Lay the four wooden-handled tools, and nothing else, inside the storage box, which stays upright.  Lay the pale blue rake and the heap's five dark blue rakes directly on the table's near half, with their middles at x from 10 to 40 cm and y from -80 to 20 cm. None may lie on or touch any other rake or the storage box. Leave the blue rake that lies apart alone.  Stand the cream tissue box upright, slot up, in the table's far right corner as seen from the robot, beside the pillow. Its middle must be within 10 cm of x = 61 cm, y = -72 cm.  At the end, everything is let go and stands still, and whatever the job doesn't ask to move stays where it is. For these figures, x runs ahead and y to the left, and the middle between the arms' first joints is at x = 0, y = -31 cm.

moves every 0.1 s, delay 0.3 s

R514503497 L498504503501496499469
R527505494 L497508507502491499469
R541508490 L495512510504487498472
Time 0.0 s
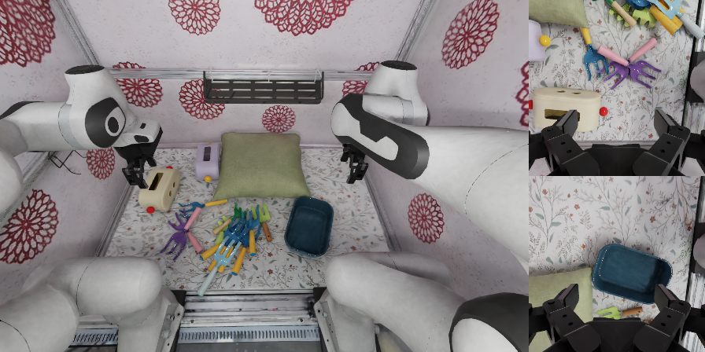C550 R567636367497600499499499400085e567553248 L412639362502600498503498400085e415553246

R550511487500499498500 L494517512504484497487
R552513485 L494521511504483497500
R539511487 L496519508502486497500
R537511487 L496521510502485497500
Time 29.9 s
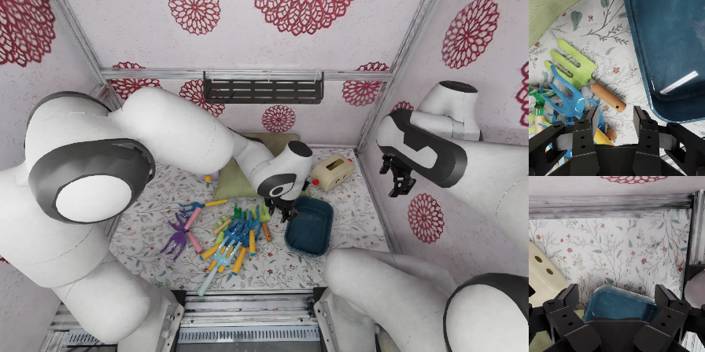C550 R599642359500600500498500400085e566554246 L513685351486599495581508442040e439553304

L451502463498495508500
L459501469499496506500
L458501468500495506500
L455502467500495507500
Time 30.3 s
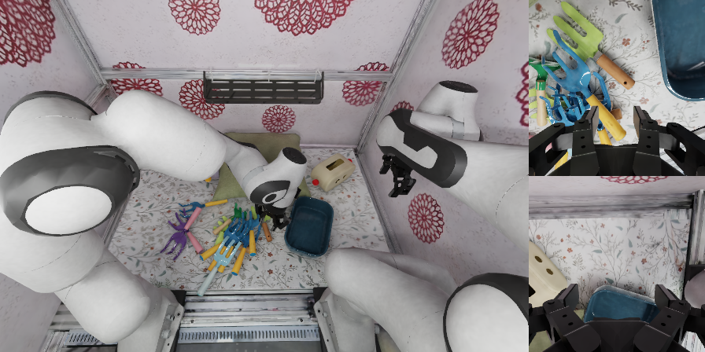C550 R599642359500600500498500400085e566554246 L504686343480598491583512445040e436551299

L451503463499495508500
L458502469500496507500
L458502469500496507500
L456503467500495507500
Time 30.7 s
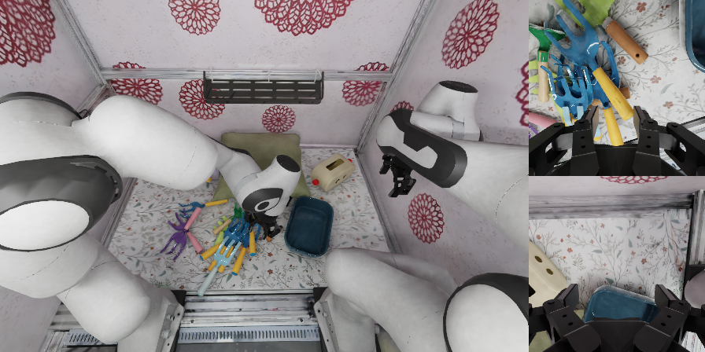C550 R599642359500600500498500400085e566554246 L495687336474596488584516448040e434549295

L452504464500495508500
L459503470500496506500
L458504469500496507500
L457505467500496507500
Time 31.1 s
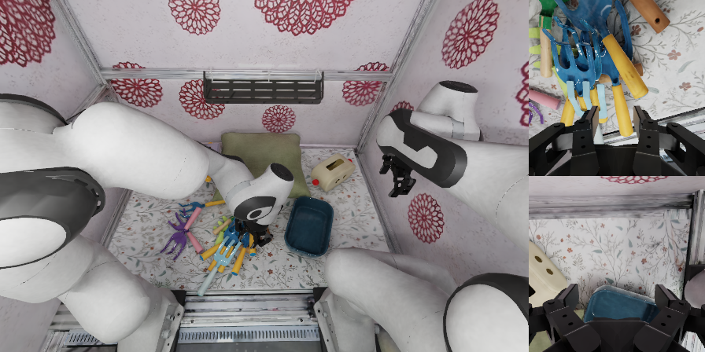C550 R599642359500600500498500400085e566554246 L486688328469594484585520451040e431548291

L453507464500496508500
L460506470501497507500
L461508473501497506500
L465508476502497506500
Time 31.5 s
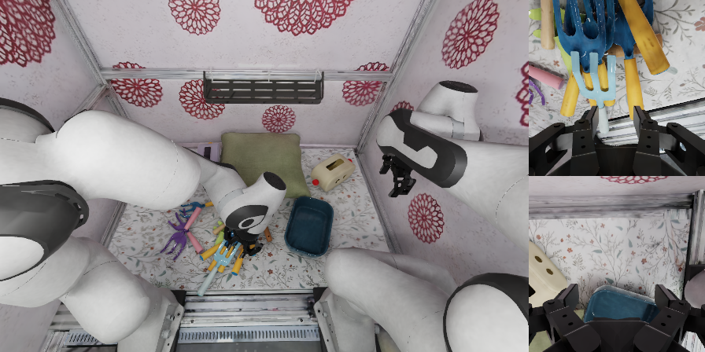C550 R599642359500600500498500400085e566554246 L477689320463591480585524454040e429547287

L466509477501497505500
L469508479501497505500
L472507481502497504500
L476506485502498503500
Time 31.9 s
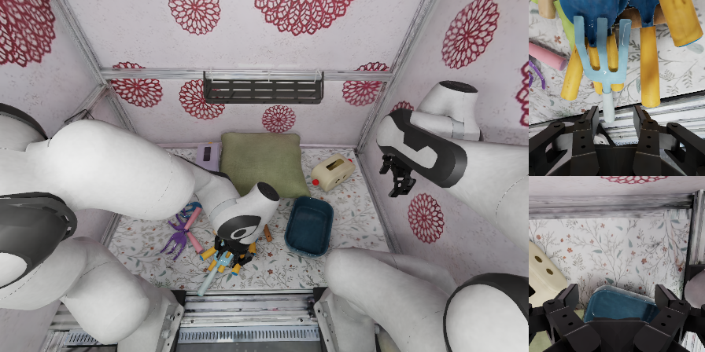C550 R599642359500600500498500400085e566554246 L469692313459588478585529455040e428547285

L480507488503499502500
L483508491503499501500
L485510492503499501500
L486512493
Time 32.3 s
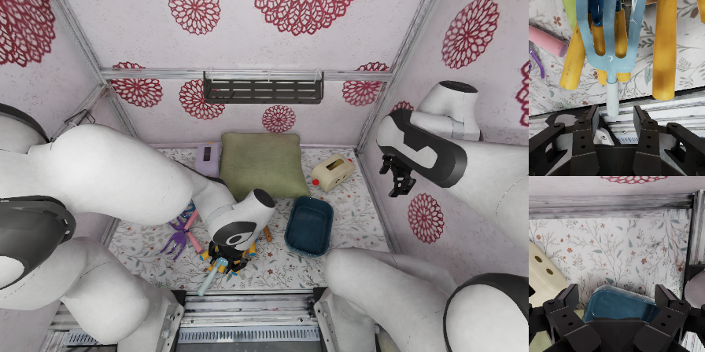C550 R599642359500600500498500400085e566554246 L464694310456586476585531457040e428547284

L487514493
L487513493
L488512493
L489511494
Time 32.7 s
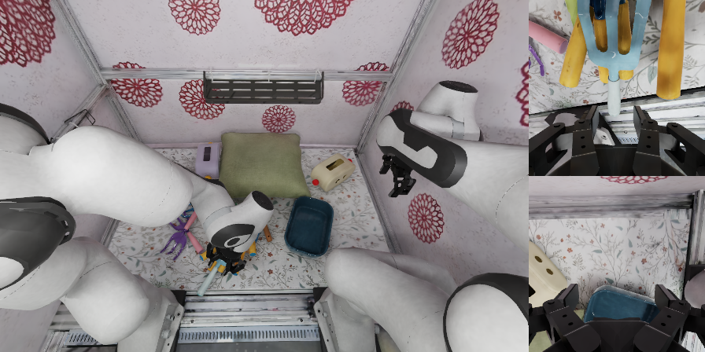C550 R599642359500600500498500400085e566554246 L463695309455586476585532458040e428547284

L490510495
L490510495
L490510495
L491508495
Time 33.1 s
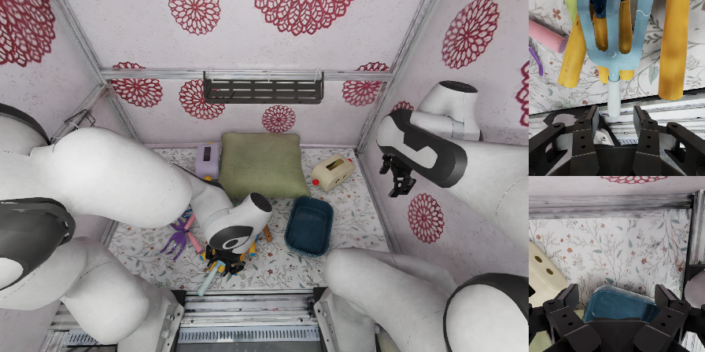C550 R599642359500600500498500400085e566554246 L462695308456586476585532458040e428547284

L493505498
L496502501
L499500503
L500499504
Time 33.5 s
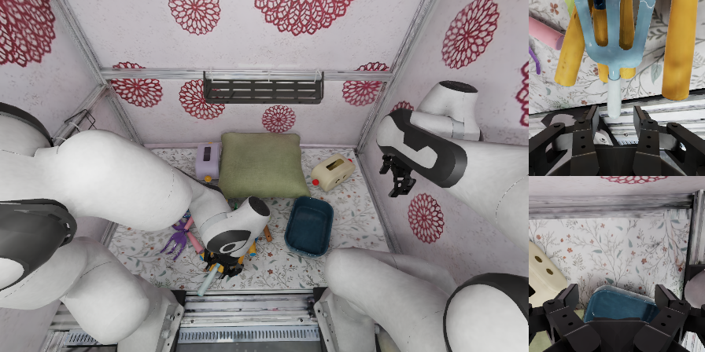C550 R599642359500600500498500400085e566554246 L461697306455586477585533459040e428547284

L500499503
L500499503
L500499502
hold
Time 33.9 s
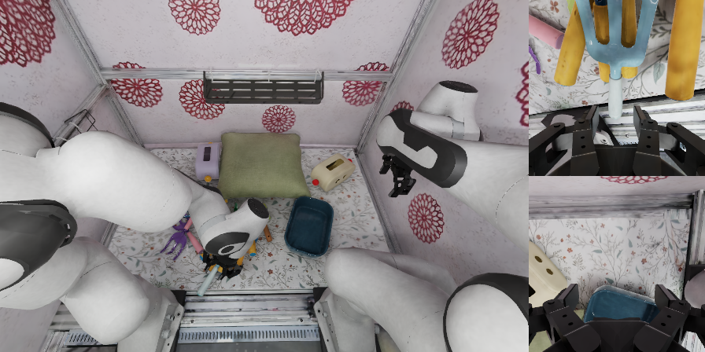C550 R599642359500600500498500400085e566554246 L460698306455586477585533458040e428547284

hold
hold
hold
hold
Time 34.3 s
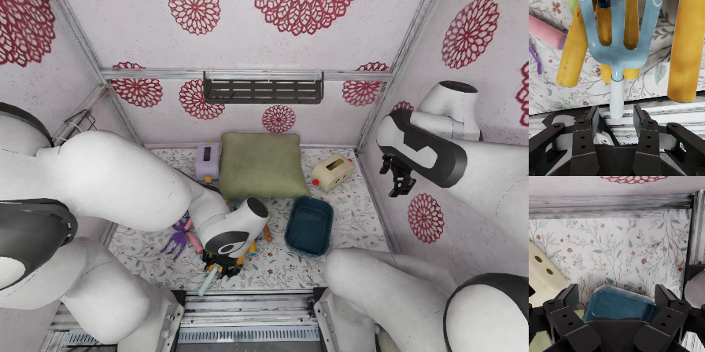C550 R599642359500600500498500400085e566554246 L460698307455586477585533459040e428547285

hold
L497509498
L492519495
L488526492
L484530489
L485528488
L487524490
L489519492
L490516494
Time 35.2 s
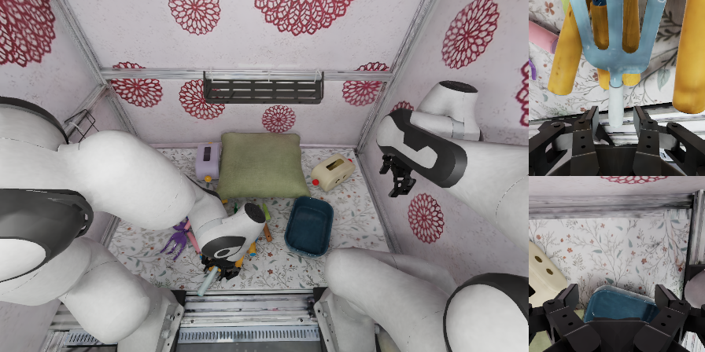C550 R599642359500600500498500400085e566554246 L458703306455587479584533458040e431548289

L492512495
L493508497
L494505498
L495503499
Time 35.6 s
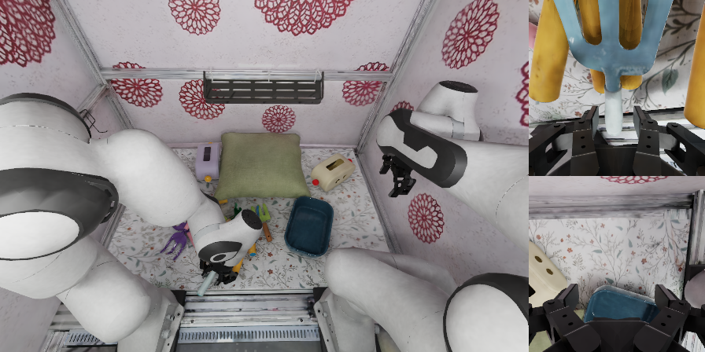C550 R599642359500600500498500400085e566554246 L455708304455587478584533458040e434549294

L495503499
L495503499
L495503499500499501460
L496502499500499501460
L498502498500499500463
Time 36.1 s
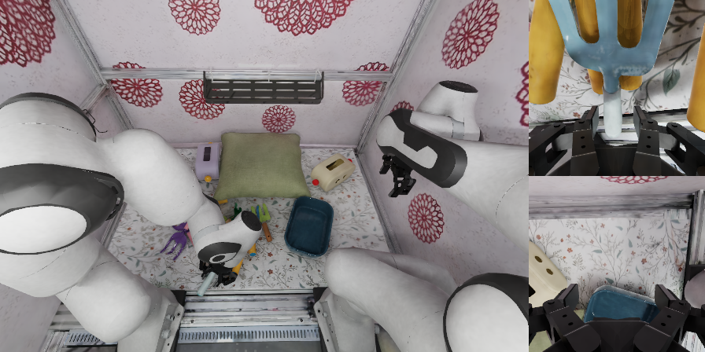C550 R599642359500600500498500400085e566554246 L455709304455586478584533458040e435549295

L500501499500500500478
L501500499500500500479
L501500499500500500479
hold
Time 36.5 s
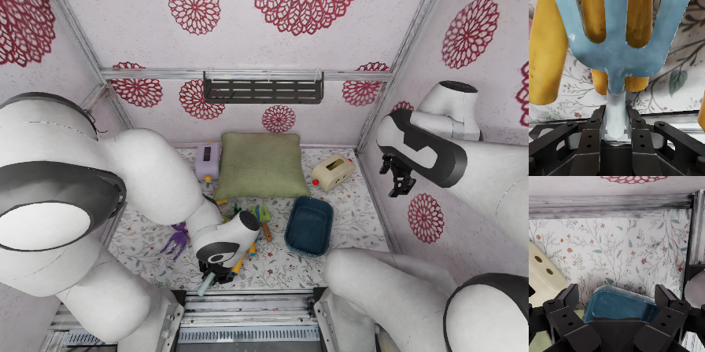C550 R599642359500600500498500400085e566554246 L454710304455586477585533459021e435550296

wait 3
L501488499
L501476499
L499454501
L497434505499500500490
L488436518499497498490
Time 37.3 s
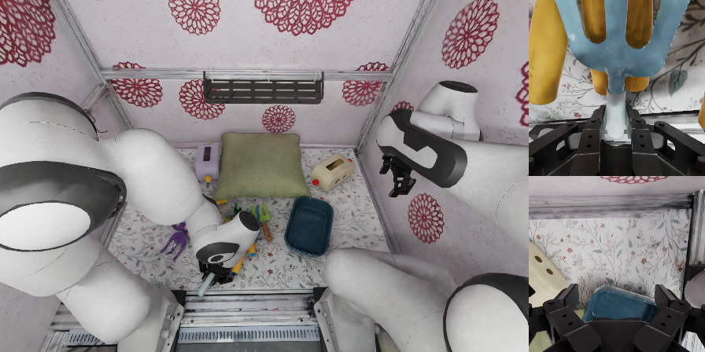C550 R599642359500600500498500400085e566554246 L454710303455586477585534459021e434549295

L479447528499493495490
L470461532497489494490
L470476523495490495490
L466486521493489495490
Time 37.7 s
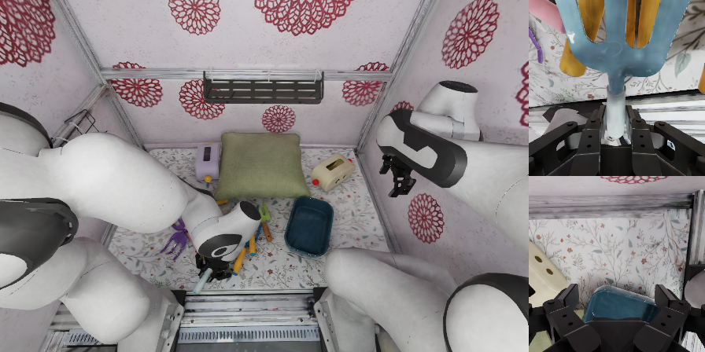C550 R599642359500600500498500400085e566554246 L453698305454585474585535461021e427547284

L465491521492488496490
L461492525492487496490
L467492522493490496490
L465493519493490495490
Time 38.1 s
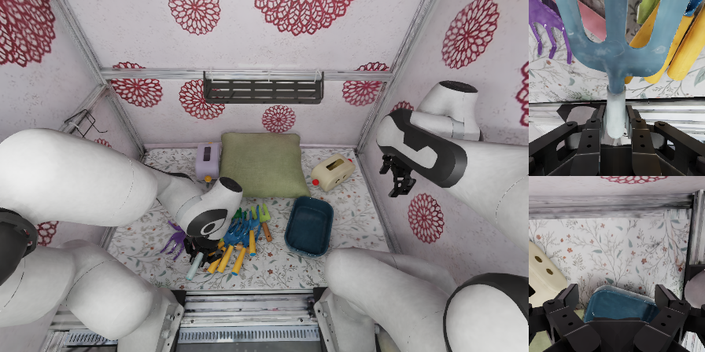C550 R599642359500600500498500400085e566554246 L445692314461586466591530471021e419546276

L462494516492489495490
L458494515492488494490
L453494510491486493490
L451494506491486492490
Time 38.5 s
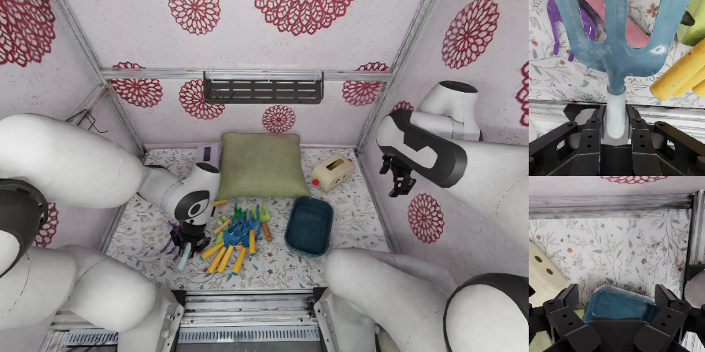C550 R599642359500600500498500400085e566554246 L435691320470585458595525483021e417545279

L451494502492486491490
L465494501494491493490
L466495498494491492490
L464496495494491492490
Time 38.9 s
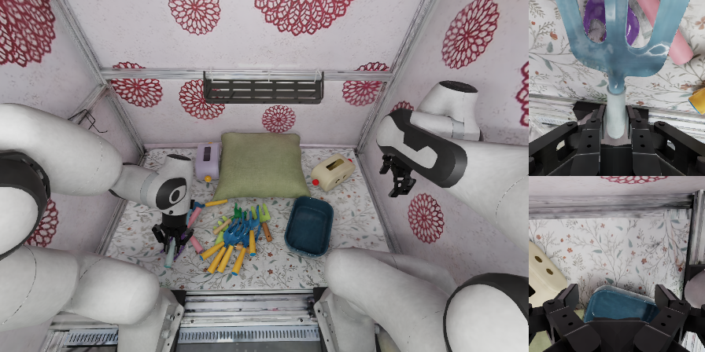C550 R599642359500600500498500400085e566554246 L421691323482584449598519497021e415545281

L458497492494489491490
L464497494495491492490
L466506494495492492490
L468515496495493492490
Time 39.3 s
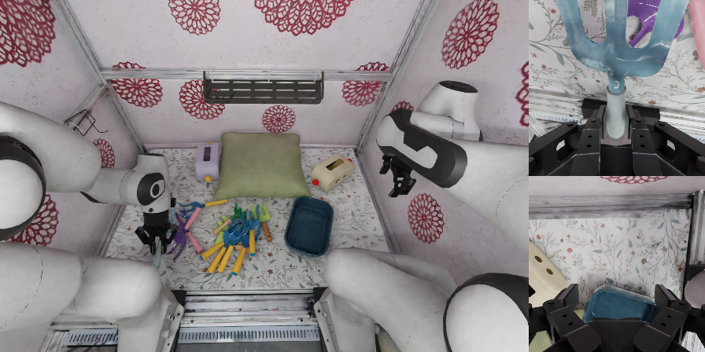C550 R599642359500600500498500400085e566554246 L410691322494583444599513509021e412545282

L467522497495493492490
L474520499496495493490
L482523501497498495490
L490524503498501497490
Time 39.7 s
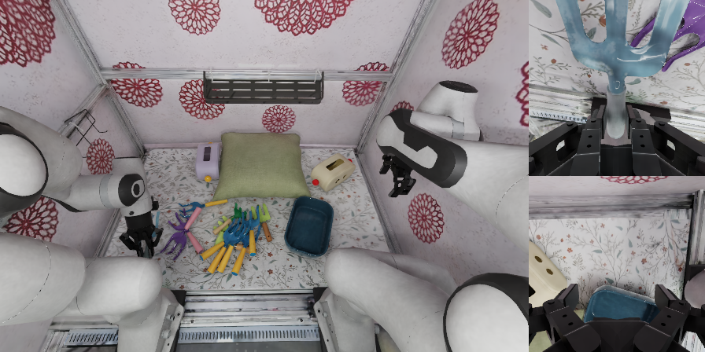C550 R599642359500600500498500400085e566554246 L401694319506581442598507520021e410546286

L496523505499502497490
L498521505500502497490
L500517506500502496490
L501512506500502496490
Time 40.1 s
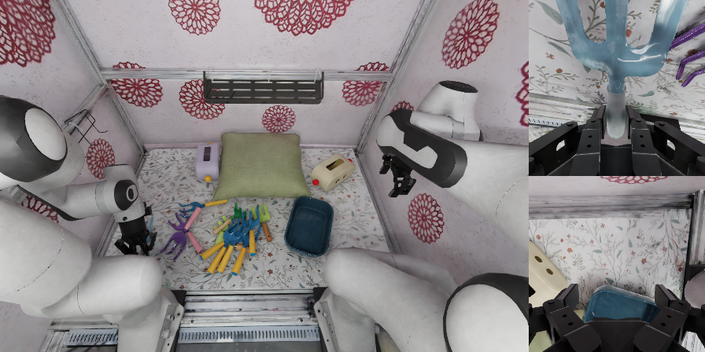C550 R599642359500600500498500400085e566554246 L396701318511580440597505524021e407548298

L503509507500502496490
L504508508501501496490
L504508508501501496490
L505508508501501496490
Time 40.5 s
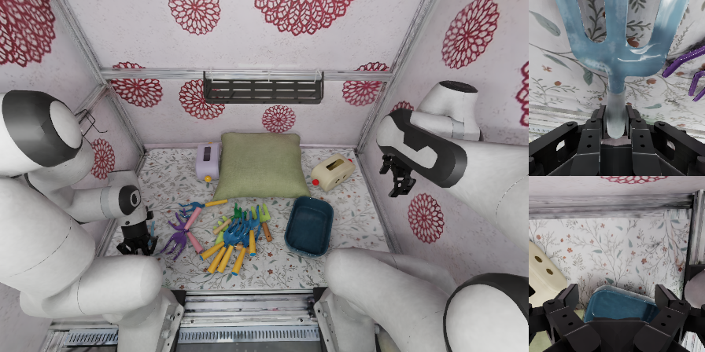C550 R599642359500600500498500400085e566554246 L394707317509579440597506523021e407550306

L505509507500501495490
L505506507500500495490
L505504508500500495490
L505502508501500496490
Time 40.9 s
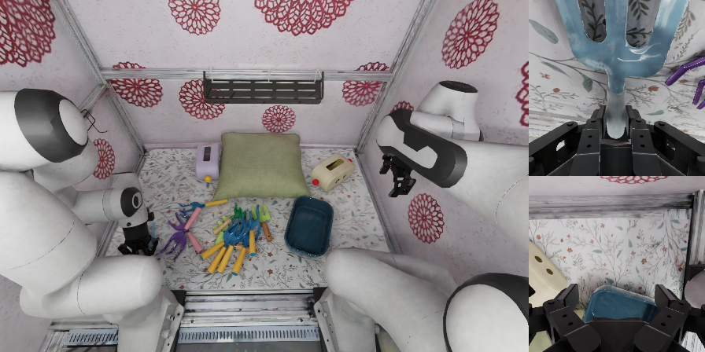C550 R599642359500600500498500400085e566554246 L394710317509579440597506523021e406551310

L505500508501501496490
L505499508501501496490
L505499508501501496490
L504499507501500496490
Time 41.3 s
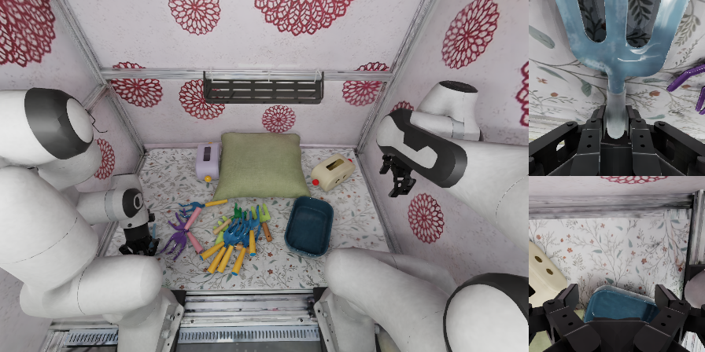C550 R599642359500600500498500400085e566554246 L394711317509579439597506523021e406552313

L502499504500500497514
L500499500500500498513
L499498498499500499513
L500498497499499500505
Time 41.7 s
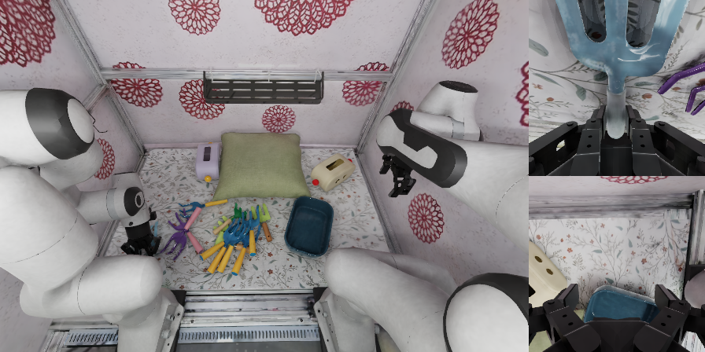C550 R599642359500600500498500400085e566554246 L395711319511580440597504522021e406552313

L500498498
hold
hold
hold
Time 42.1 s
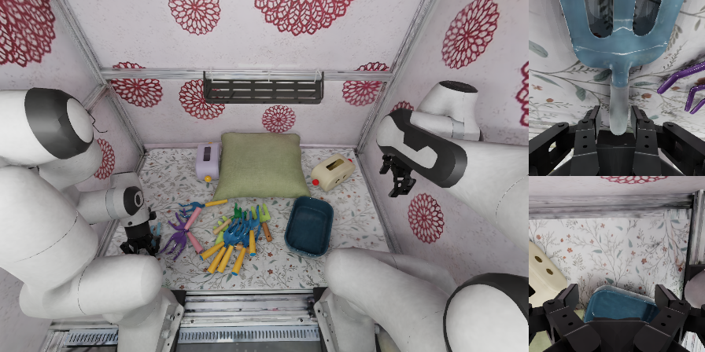C550 R599642359500600500498500400085e566554246 L395711319512579440597502522034e406552313

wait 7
L499488507
L498477514
L497459518
L497445521
L507437518505504501489
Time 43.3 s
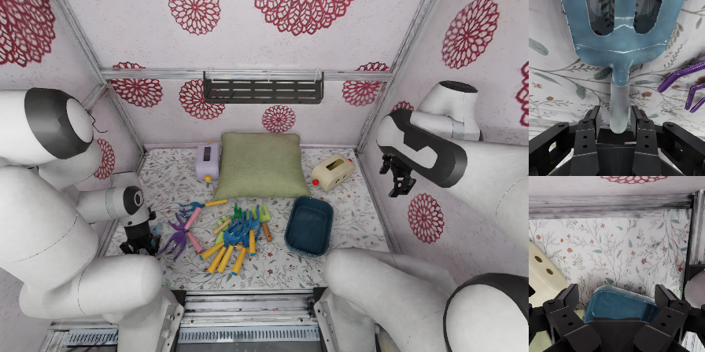C550 R599642359500600500498500400085e566554246 L395710319512578439597503523034e406552311

L517433514508507501489
L530449511512511502491
L540466509514514503500
L545483505514515503500
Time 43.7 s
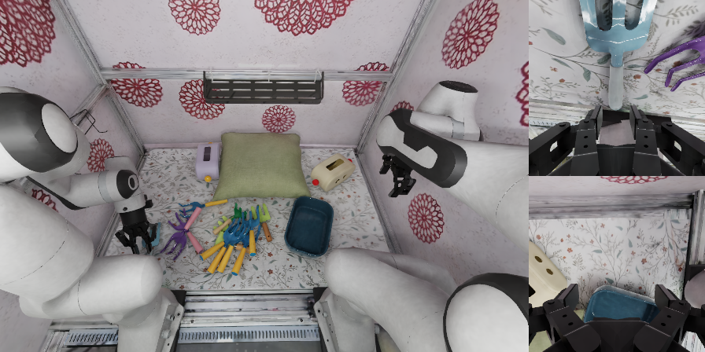C550 R599642359500600500498500400085e566554246 L396696325514578439597501523028e408548300

L549494503513515502500
L550501505513514501500
L547504508514513500500
L547505509514513499500
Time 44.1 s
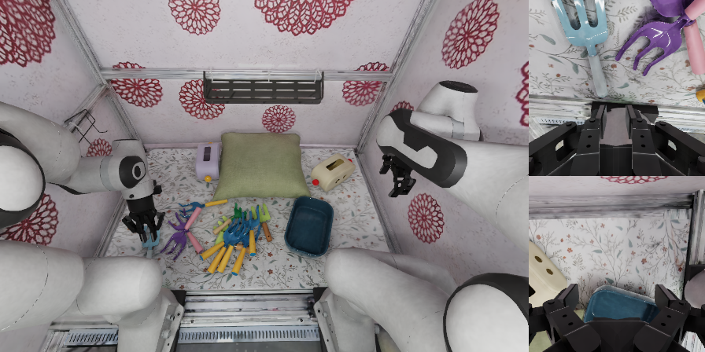C550 R599642359500600500498500400085e566554246 L406684331504585447599502510023e412545281

L547504510514513497500
L548504510514513497500
L548503511514513496500
L548503510514513495500
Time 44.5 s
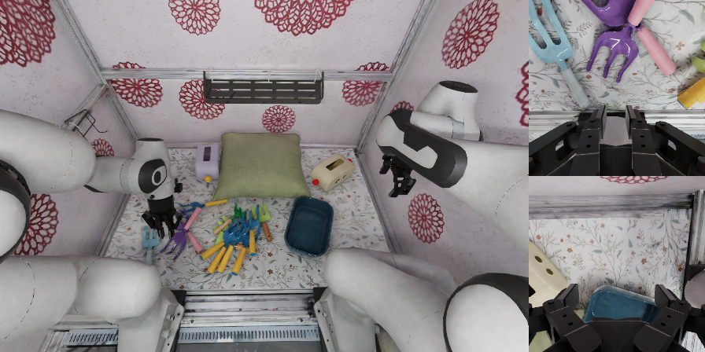C550 R599642359500600500498500400085e566554246 L420684334497590456600502496023e413546274

L548503510513513494500
L534503506510509495500
L533502506509509493500
L536502509509510492500
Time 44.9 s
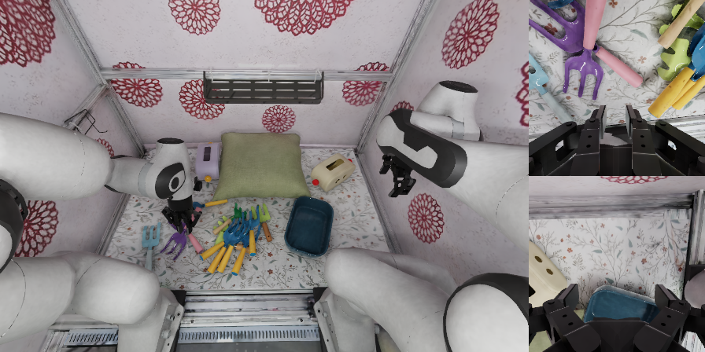C550 R599642359500600500498500400085e566554246 L434684338494594468598500483023e414546272

L542503511510512490500
L547503512510514489500
L549505513509515488500
L548506513508515489500
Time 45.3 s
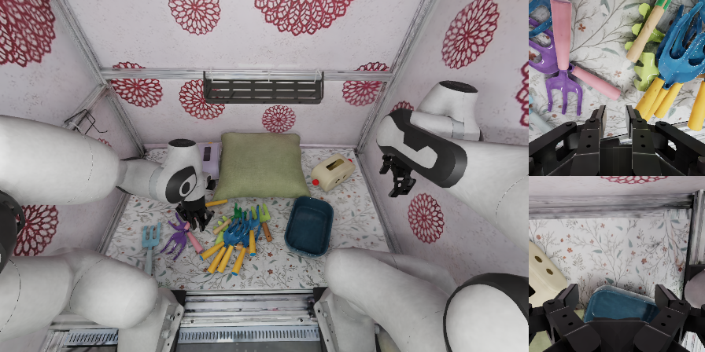C550 R599642359500600500498500400085e566554246 L445684341497597476597496474023e414546272

L534507511505511492500
L530510511504510493500
L528512511504509493500
L527512511504509493500
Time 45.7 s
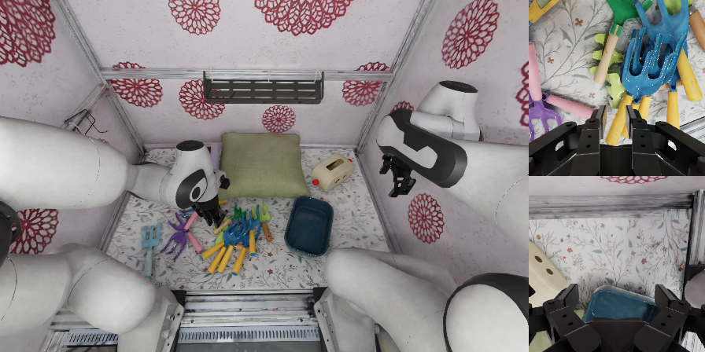C550 R599642359500600500498500400085e566554246 L459683344505599485592490462023e414546273

L525512510504508494500
L522511509503508495500
L517510508503506496500
L513511507502505497500
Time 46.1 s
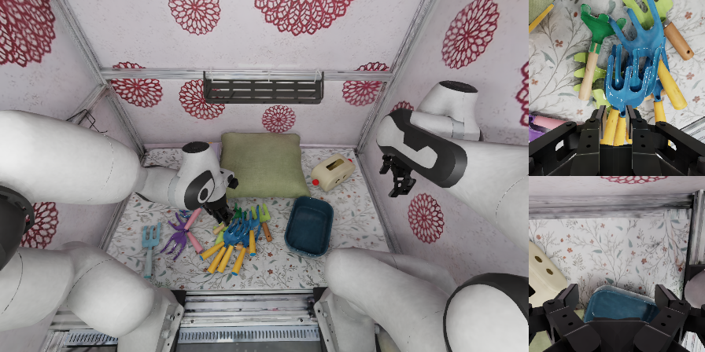C550 R599642359500600500498500400085e566554246 L466684347510599489588486455023e416545277

L510513506502504498500
L509514505502504498500
L509515505502504498500
L509516505502504498500
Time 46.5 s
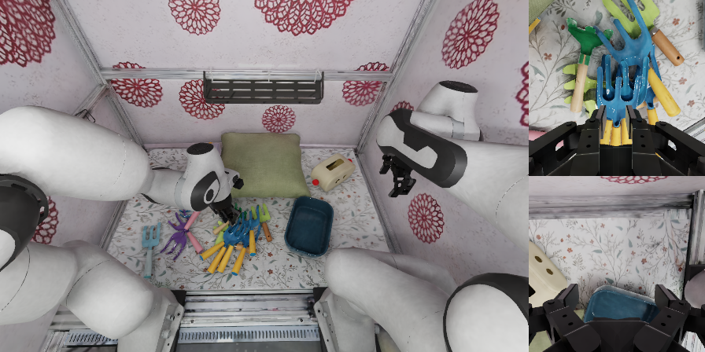C550 R599642359500600500498500400085e566554246 L471686348513599490586484451023e418545281

L507513504502503498500
L506510504502503498500
L504508504502503499500
L504506504502503499500
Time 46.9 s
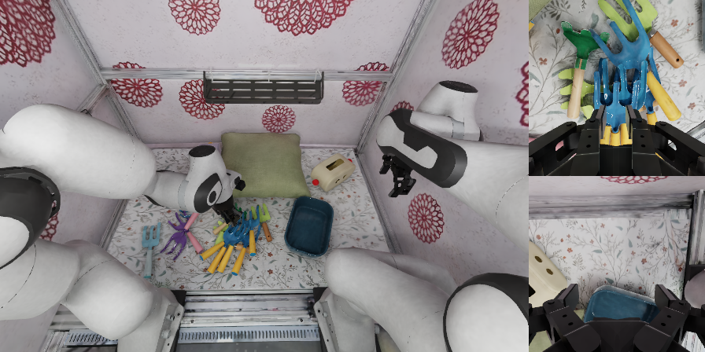C550 R599642359500600500498500400085e566554246 L472688348513599490585483450023e419546284

L504505504502502499500
L503506504502502499500
L502506503
L501505502
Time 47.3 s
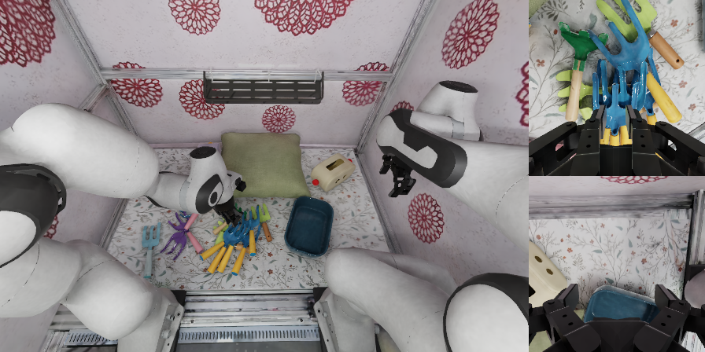C550 R599642359500600500498500400085e566554246 L473689349514599490585483449023e420546285

L500503501
hold
hold
L500498501
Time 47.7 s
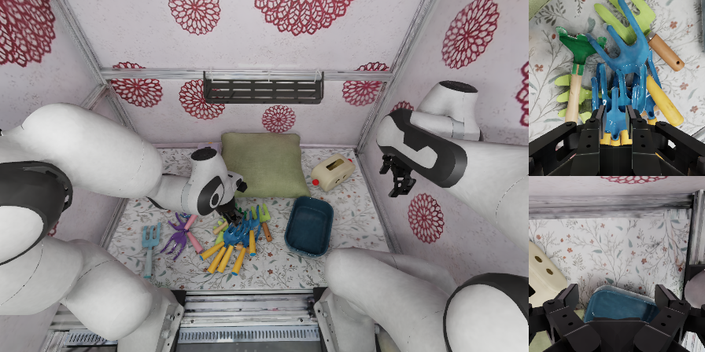C550 R599642359500600500498500400085e566554246 L473690349514599492584484448023e421546286

hold
hold
hold
hold
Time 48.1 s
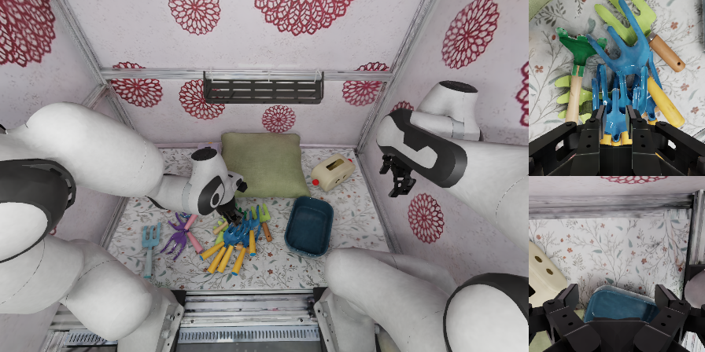C550 R599642359500600500498500400085e566554246 L473691350514599492584483448023e421546287

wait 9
L500508498
L501516498
L501518498
L500523498
L500525498
L500523499
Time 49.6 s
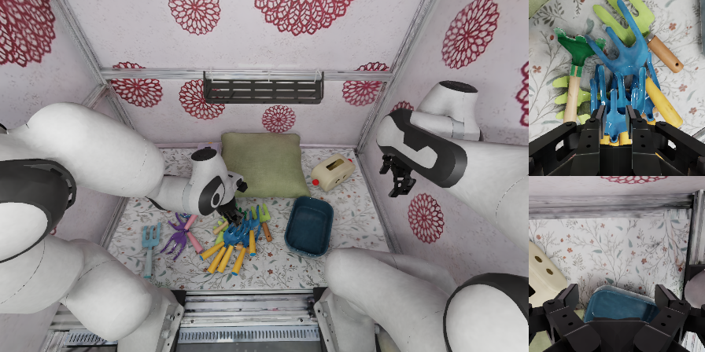C550 R599642359500600500498500400085e566554246 L474691349515598492584483448023e422546288

L500521499
L501519500
L502516501
L502516501
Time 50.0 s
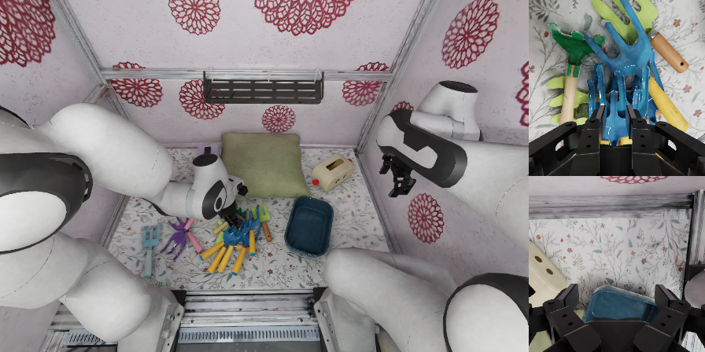C550 R599642359500600500498500400085e566554246 L474696348515598491584483448023e424547292

L503516501
L504515501
L504513502
L504510502
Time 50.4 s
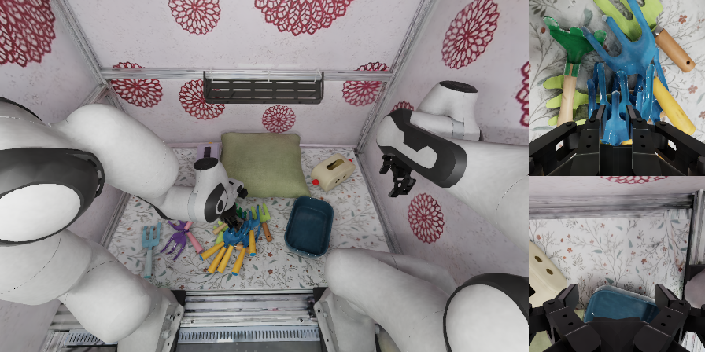C550 R599642359500600500498500400085e566554246 L474699348515598491584483448023e427547294

L504508503
L504507503
L504507503
L503507502
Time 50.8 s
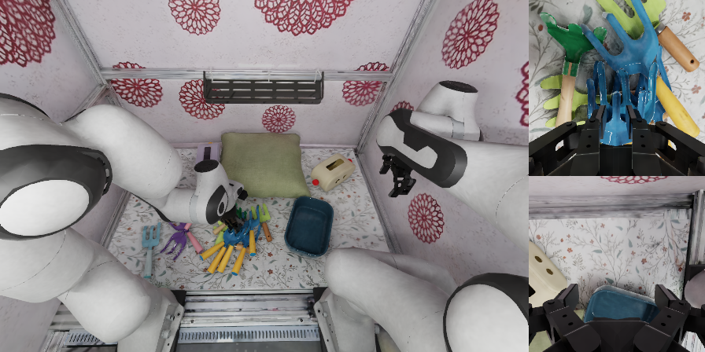C550 R599642359500600500498500400085e566554246 L474700348515599491584483448023e428548296

L502506502
L501504501
hold
hold
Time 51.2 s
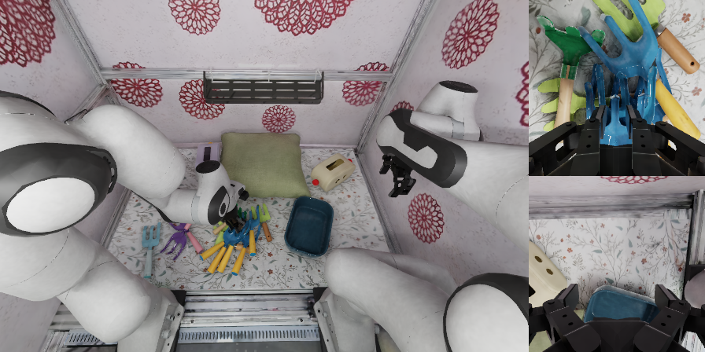C550 R599642359500600500498500400085e566554246 L475701348514599492584483448023e429548297

L499497501
L498497501
L498497501
L498497500
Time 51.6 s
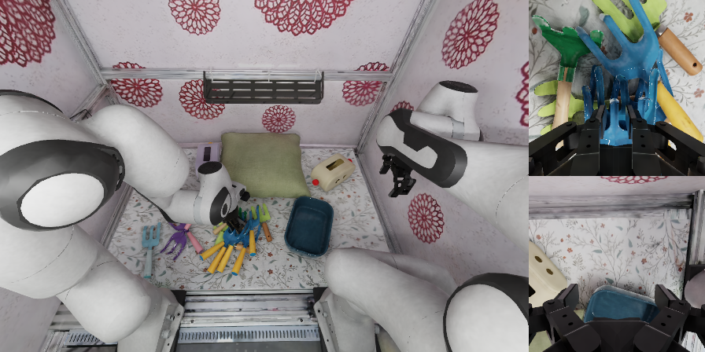C550 R599642359500600500498500400085e566554246 L475703348514599491584483448023e430549299

L499497500
L499497499
L500497499
L500497499
L500497499
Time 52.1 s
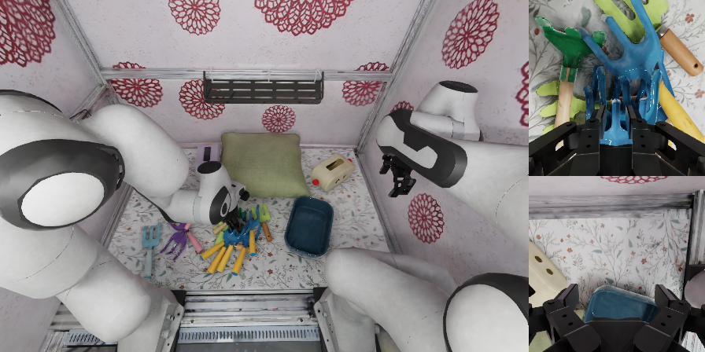C550 R599642359500600500498500400085e566554246 L475703349514599492584483448023e430549299

L499498499
L499498499
L498499498
L498500498
L498500497
L498500497
L497491498
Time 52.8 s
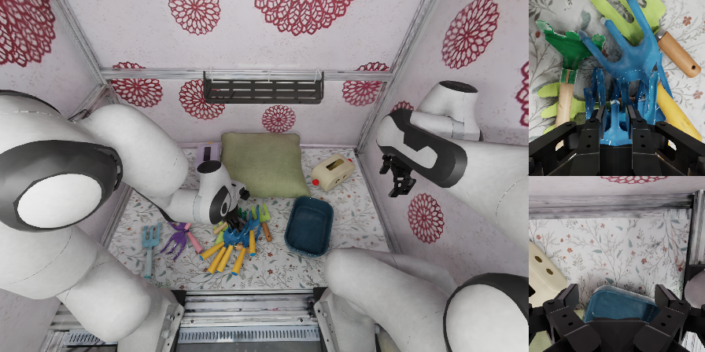C550 R599642359500600500498500400085e566554246 L475702349515599492584483448023e430549298

L496481500
L495469502
L493461504
L492463504
L492469503
L493481501
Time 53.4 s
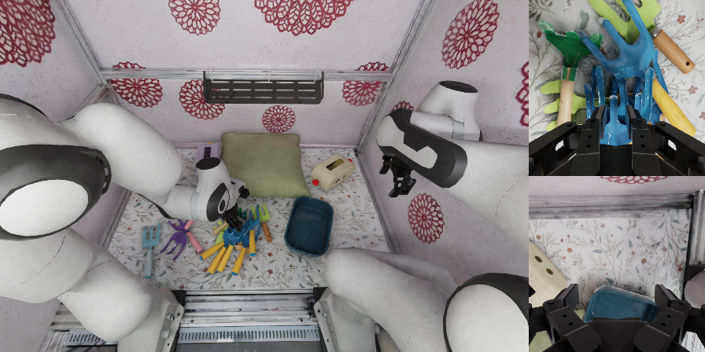C550 R599642359500600500498500400085e566554246 L475698349515598491583483446023e427548294

L495492499
L497499499
L498502500499498502500
L498502501499498502500
